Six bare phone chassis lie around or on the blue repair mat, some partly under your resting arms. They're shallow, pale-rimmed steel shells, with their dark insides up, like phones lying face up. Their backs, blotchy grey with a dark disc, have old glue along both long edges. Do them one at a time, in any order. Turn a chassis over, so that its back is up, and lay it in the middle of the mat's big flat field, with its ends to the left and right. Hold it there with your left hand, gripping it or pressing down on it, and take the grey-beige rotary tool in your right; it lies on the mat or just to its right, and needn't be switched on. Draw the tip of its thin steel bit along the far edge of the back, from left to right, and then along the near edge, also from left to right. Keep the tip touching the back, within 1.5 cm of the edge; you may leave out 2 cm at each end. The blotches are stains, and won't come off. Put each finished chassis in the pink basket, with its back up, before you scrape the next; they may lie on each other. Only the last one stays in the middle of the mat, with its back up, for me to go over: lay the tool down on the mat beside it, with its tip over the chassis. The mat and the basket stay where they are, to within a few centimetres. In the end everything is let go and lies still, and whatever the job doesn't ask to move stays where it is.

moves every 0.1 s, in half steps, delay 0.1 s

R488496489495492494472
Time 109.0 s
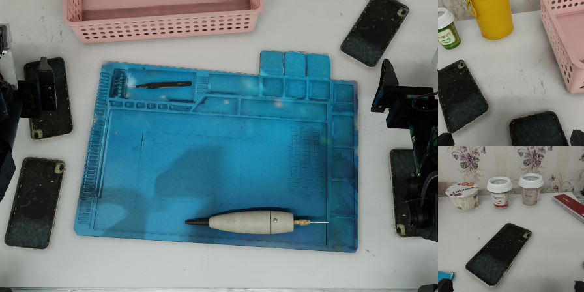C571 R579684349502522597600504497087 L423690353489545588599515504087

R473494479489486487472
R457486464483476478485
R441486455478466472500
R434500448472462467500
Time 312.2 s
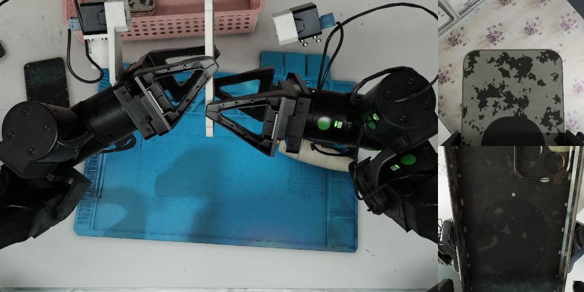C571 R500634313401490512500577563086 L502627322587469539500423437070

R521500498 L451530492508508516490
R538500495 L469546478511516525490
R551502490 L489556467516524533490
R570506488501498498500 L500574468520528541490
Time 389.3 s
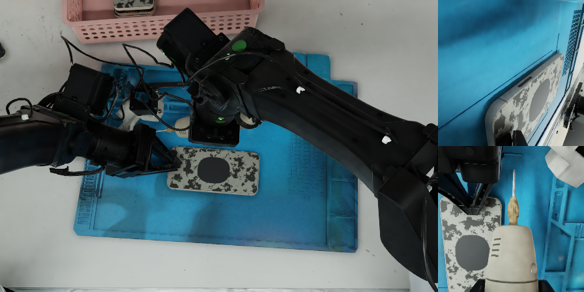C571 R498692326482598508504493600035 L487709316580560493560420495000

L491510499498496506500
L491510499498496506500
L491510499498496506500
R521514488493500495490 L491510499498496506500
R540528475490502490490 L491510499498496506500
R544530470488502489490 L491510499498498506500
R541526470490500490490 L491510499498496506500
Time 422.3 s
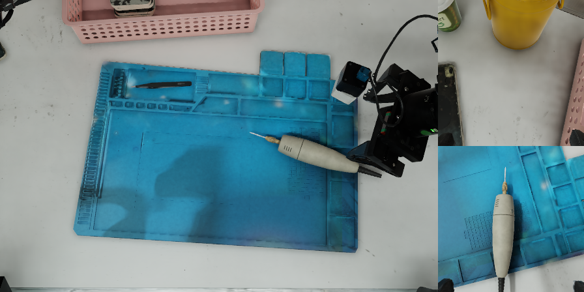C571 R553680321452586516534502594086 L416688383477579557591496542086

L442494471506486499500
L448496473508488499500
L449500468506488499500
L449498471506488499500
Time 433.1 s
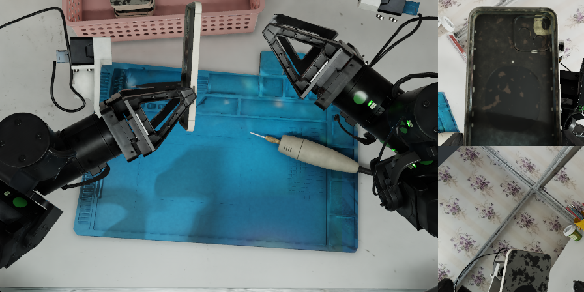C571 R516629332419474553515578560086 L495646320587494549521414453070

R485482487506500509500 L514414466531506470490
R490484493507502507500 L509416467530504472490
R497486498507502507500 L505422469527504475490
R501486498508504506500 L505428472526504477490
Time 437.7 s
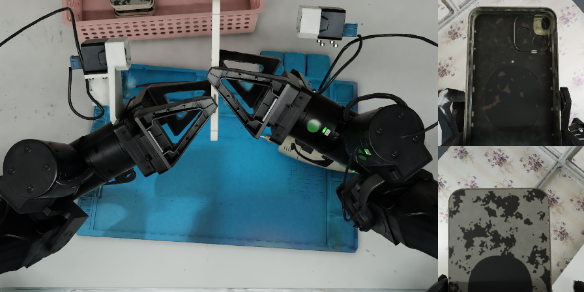C571 R501629321412472539503579562086 L502633313586469540501422437070

R500476497505500503500
R500478497504500505500
R500478497504500505500
R501478498504500505500
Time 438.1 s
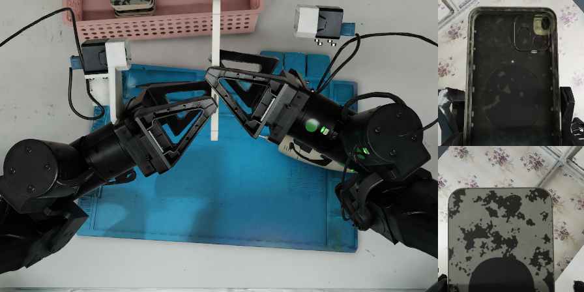C571 R500628320412472538502578562086 L502633313586469539501422437070

R503484500
R503488500
R503492500
R503492500
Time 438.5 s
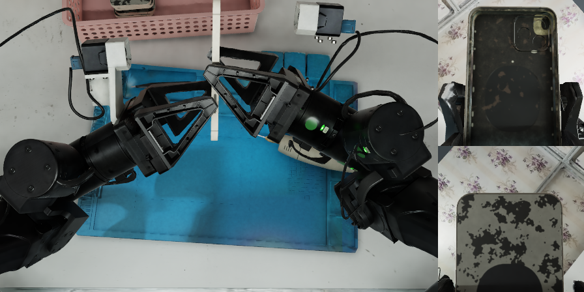C571 R500627320412471538501578563086 L502633313586469539501422437070

R503494500
R503494500
R503496500
hold
hold
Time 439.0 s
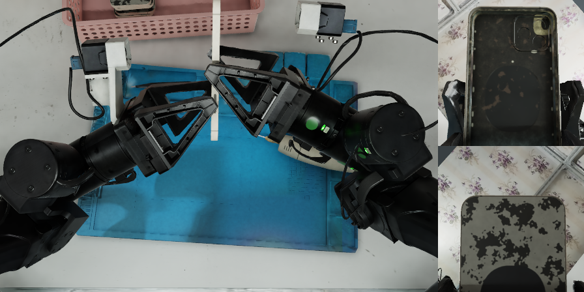C571 R500626320413470538501577563086 L502633313586469539501422437070

hold
R500500500500500500460
R500500500501500498460
R501498498501500498460
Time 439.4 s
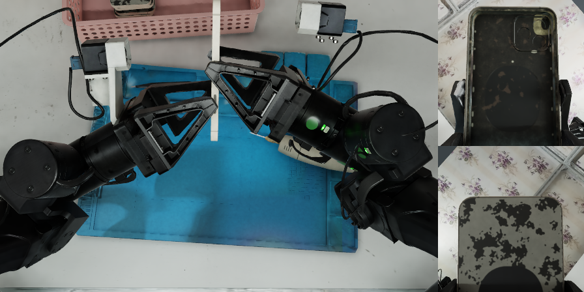C571 R500626320413470538501578563071 L502632313587469539500422437070

R501498498501500498460
R501498498501500498460
L499500502500500500518
L499502502500500500518
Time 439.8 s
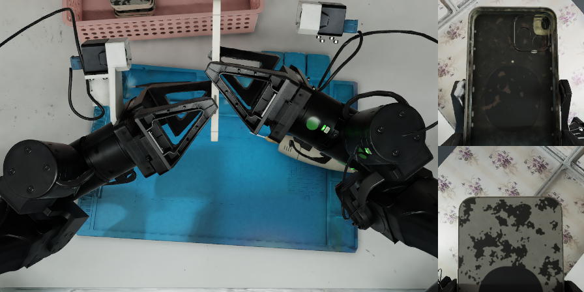C571 R501626320413470538501578563071 L502632313587468539500423437071

L499502502499500502516
L498502503
R496506502 L498502503
R496506502 L500504503
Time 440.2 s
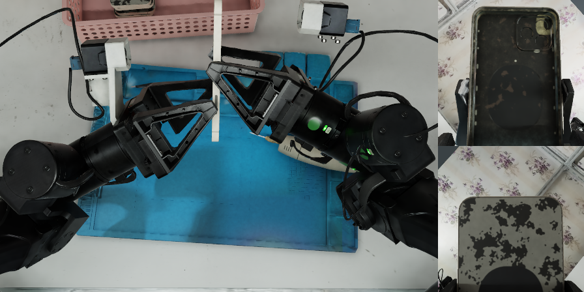C571 R501626320413470538501577563071 L502632313586468539500423436086

R522522501504496491490 L490502500
R549538500507492483490 L480502500
R546538498506494485490 L480500500
R529558486507488473490 L467502498
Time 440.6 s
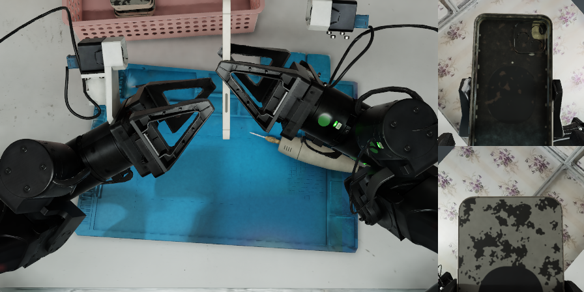C571 R507627322412472538504575566071 L500632313586468539501423436086

R508576479509480463490 L458506497
R498596479512476452490 L440512499493502503500
R493606485513478450490 L436512496492504504500
R484606481514476449490 L440520494487508508460
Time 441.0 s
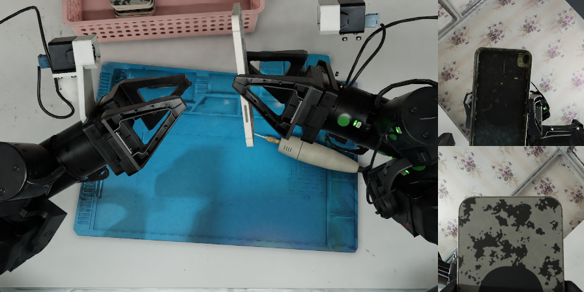C571 R508633320406483529509570571071 L492632314586468541503424435086

R483602483517476448490 L447528494484512513460
R485600490517476448490 L462538495478514517460
R486604492516478447490 L476546495474516519460
R489610492514478446490 L489552495473516520462
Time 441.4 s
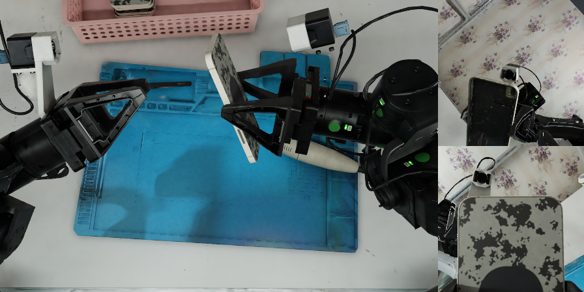C571 R505646318402506517517557581071 L482634315588475540506422438017

R489614487514478446490 L492550497472516522483
R490614483514476446490 L493546500475512521500
R491614481512476445490 L490536500478512521500
R491614479512476445490 L490528503483510520500
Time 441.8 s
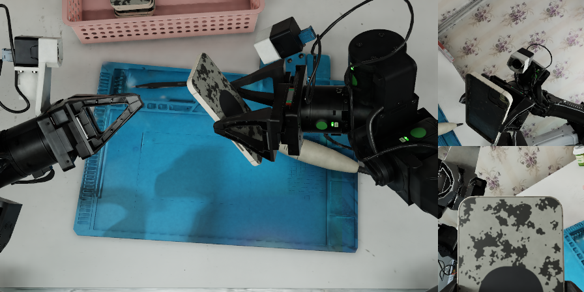C571 R504656318404526510522545587071 L480641315592488538511415448000

R492612480512478445490 L488528504483510520500
R497612480515478444490 L489530502483510520500
R498612482515478444490 L489530502483510520500
R500608483515478444490 L488528499485510521500
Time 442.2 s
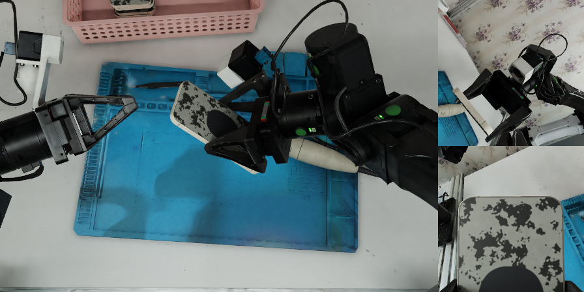C571 R501670316414551503521529593071 L478646316594502535518412456000

R500606483515480444490 L487530501484510523500
R502604484515480444490 L487534501482510522500
R503604485515480444490 L487538501482510522500
R506610487513482448490 L487540498480510520500
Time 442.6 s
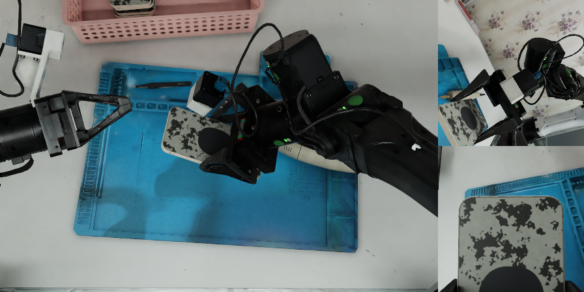C571 R499682315429570501516515598071 L476650317594514531526412461000

R510616490513482450490 L488536496482510519500
R513602489510486458490 L489526495487508515500
R513600492508490464490 L490524493487508515500
R512598494508490469490 L489522495487508515500
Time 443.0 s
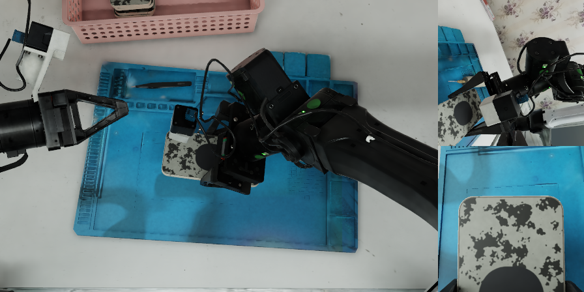C571 R499696314445583501510505599071 L474655318593525527534412467000

R511592495506492475490 L491518496489508512500
R510586493502494480490 L490522497486508512500
R511576491500496486490 L488526496484508516500
R512562487497498490490 L486528500483510517500
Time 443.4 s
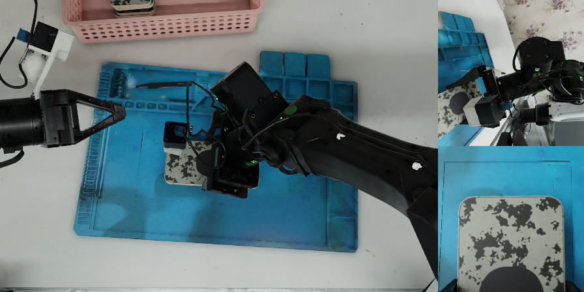C571 R498704315451587503507500600071 L473658318592532523538412471000

R513550482496498492490 L484530498483510520500
R513538482493498493490 L483538496482508522500
R511534481493498493490 L486542492482508522500
R512534479493498493514 L493550493481506523500
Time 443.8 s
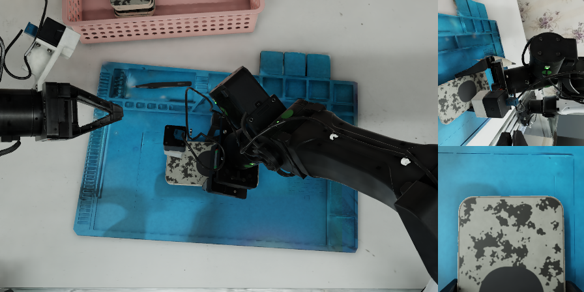C571 R499707316452588505507498600071 L471663319589543515545414476000

R512534479493500493512 L499556494481506523500
R512502479492500494511 L508562496483506520500
R510464485493500495500 L518566496484506518500
R513428495 L522558496490504515500
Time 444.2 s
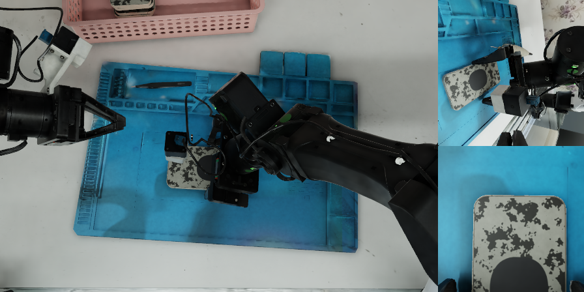C571 R500710313455589502506501600082 L472672319585552509553417482000

R515398503500504503500 L524556497493502510500
R517382507505504506500 L523552499493500507500
R542400510509508511477 L524550500491498506500
R569424517511514513477 L526548501492496504500
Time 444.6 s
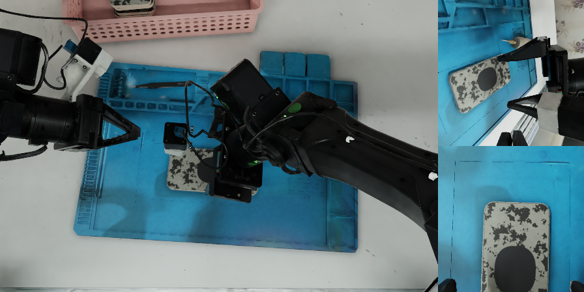C571 R500698314453588504506498600077 L475678318583556506556419481000

R584444520511516515488 L526546501493496503500
R586464517512516518500 L526546501493496503500
R580472518514514522500 L529546504496496502500
R574472523517512524500 L529544504496496502500
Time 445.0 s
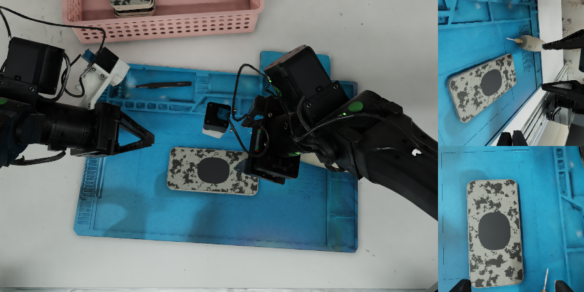C571 R514690318449585515517493598060 L479685318582556505556419482000

R571476528521512525500 L526540501496496502500
R562478530523510526500 L521534505497494500500
R553484526521506525500 L518530503497494500500
R540482523521504522500 L515526503496496502500
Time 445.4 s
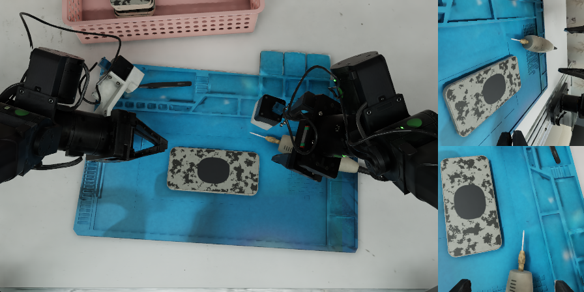C571 R529691322443578527529488595060 L484690318582556505556419482000

R520478517519500518500 L510520503496496502500
R513480512516498516500 L509518501494496501500
R512484511514498515500 L506516499494496501500
R515490510512500514500 L505520496493498503500
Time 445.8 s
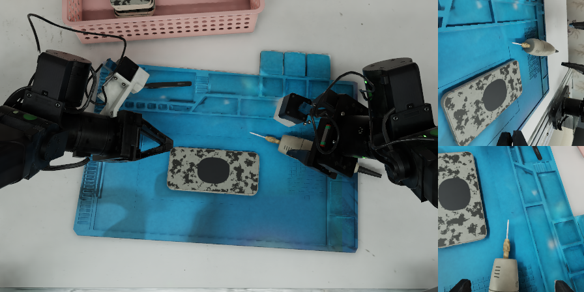C571 R533691324440573533531484594060 L485691318583556506556419481000

R514492508511502513500 L503520495493498503500
R510490507510500510500 L505520493493498503500
R510488510510500510500 L505518493493498503500
R511488508510500510500 L505518493493498503500
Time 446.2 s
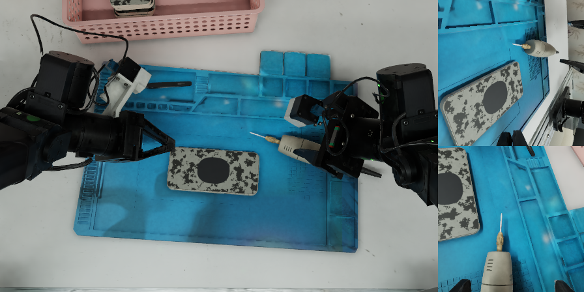C571 R536693325438570536533482593060 L486692318583556506556419481000

R513492506509502511500 L503518495493498503500
R508490503506500509500 L502518494492498504500
R500486503507500507500 L500516493492498504500
R498484503505498506500 L500516493492498504500
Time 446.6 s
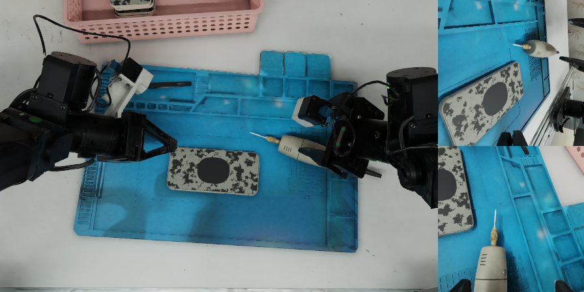C571 R537694326437568538535481592060 L486692319583556507556420481000

R499486502505498506500 L500514493493498503500
R498486499504498505500 L500514493492498501500
R498488499503500507500 L499512494493498503500
R500488500 L498508496
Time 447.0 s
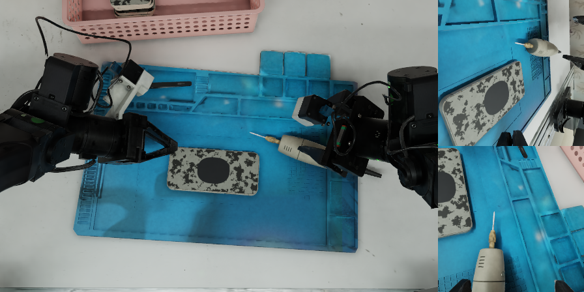C571 R537693326436567538534480592060 L486694318582557506557420483000

R500490500 L500504497
R500494500
hold
hold
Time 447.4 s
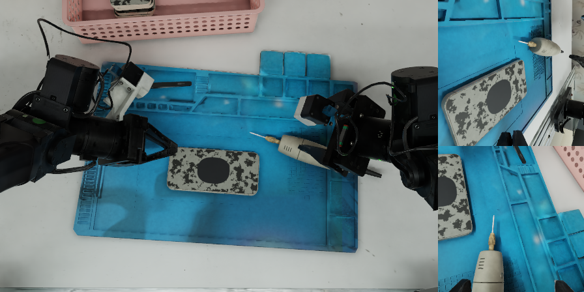C571 R537691326435565539534480592060 L486694318582557506557420484000

hold
hold
R501526496490502497500 L498526499493500503500
R501552491480504498500 L498550499488502504500
R501552491481502496500 L498548499489502505500
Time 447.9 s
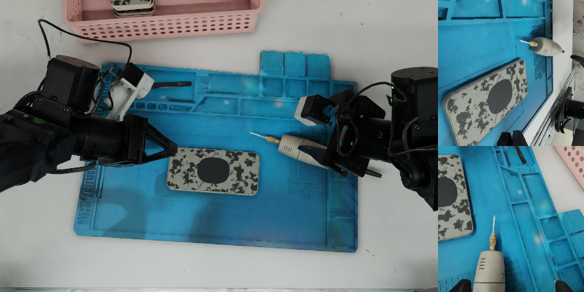C571 R537693326435566538535482592060 L486698317581559504559420487000

R502560487478502497500 L498542496490502503500
R502550487481502496500 L498526499496502502500
R502550487481502496500 L498528499496502502500
R502548487481502496500 L497528498494502501500
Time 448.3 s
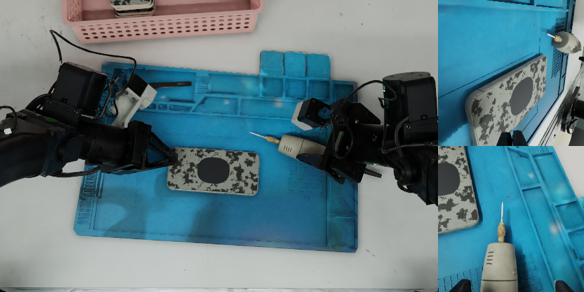C571 R537701324436570531536491593060 L486705316579561499561421493000

R501538491486500495500 L498520499
R502534494488500496500 L500516500497502500500
R502530494488500496500 L499514502
R501530496488500496500 L499514502497502500500
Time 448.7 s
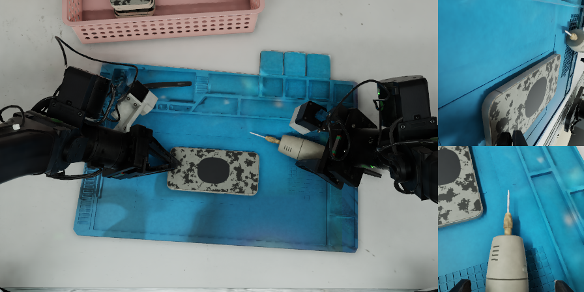C571 R538704323437573528536496593060 L486708315578562497562421495000

R501528496488500496500 L500514503
R501528498489500495500 L501512506497502500500
R500524500491500496500 L499514504
R500516503492500497500 L498514503
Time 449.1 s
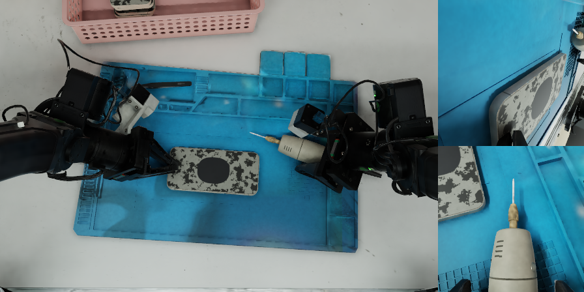C571 R538709321438575524536500593060 L486709315579561495561421497000

R499510504 L495514504
R500506507 L493514503
R500504507 L493514503
R500504507 L493514503
R500504507 L493514503
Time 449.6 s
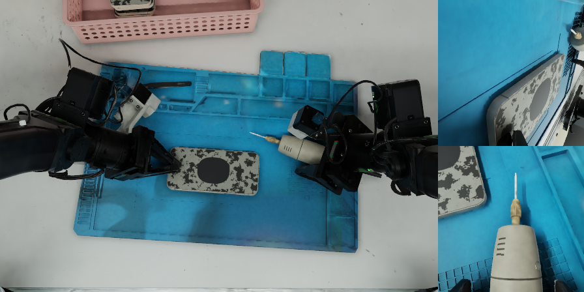C571 R538709322438575523536501593060 L486709315580560495560420497000

R499504504 L493512503
R500504500 L493512500498500506500
R502504497 L493512500498500506500
R502504497 L493512500498500506500
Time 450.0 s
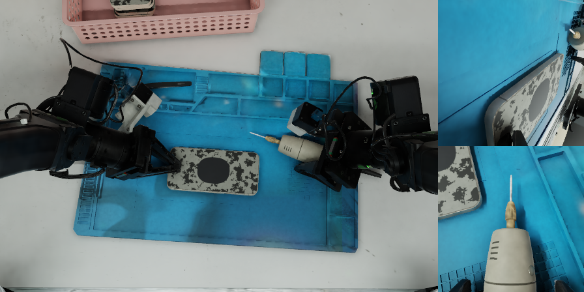C571 R538709322438575523536502593060 L487709315580560494559420496000

L492512501500498507500
L493512500500498507500
L492512501500498507500
L492512501500498507500
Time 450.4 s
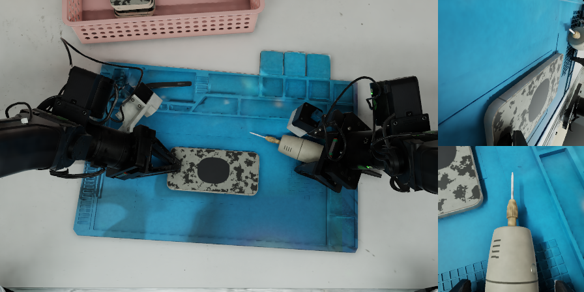C571 R538710322438576522536502593060 L487709315580559494559420496000

L492510501500498507500
R499500502503500500460 L494510501500498507500
R499500502501500498460 L493510500500498507500
R500500500503500500460 L493510500500498507500
R502500501503500500465 L492510501500498507500
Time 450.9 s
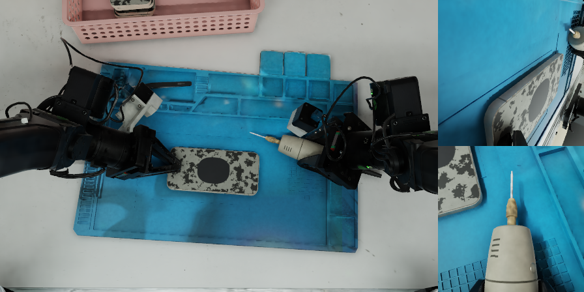C571 R538710322439576522537502593035 L487709315580560494559420496000

R502500501503500500465 L493510500500498507500
R500500500500500500465 L494510501500498507500
R499468502 L494510501
R499438502 L494510501501498506500
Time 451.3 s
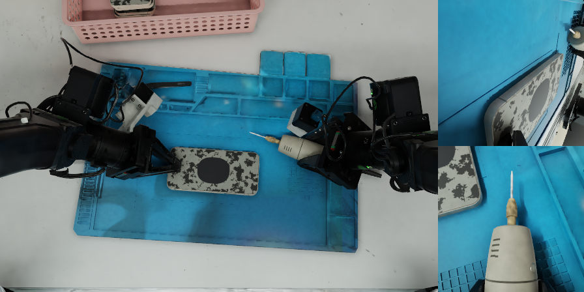C571 R538710322439576522537502593035 L487709315580560494559420496000

R483404503501496488490 L492510501501498506500
R465380504500492480490 L492510501501498506500
R447406499494486467490 L494510501501498506500
R443446487487488456490 L496510499
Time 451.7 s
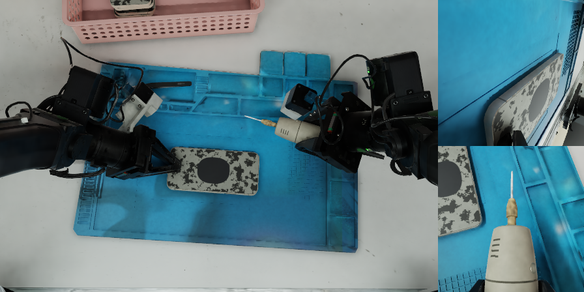C571 R532692327444579524531493595035 L487709316580560494559420495000

R451480480480492449490 L494510501
R458498480479494443490 L494510501498498506500
R455496488482494443490 L494510501498498506500
R450488491488492445490 L494510501
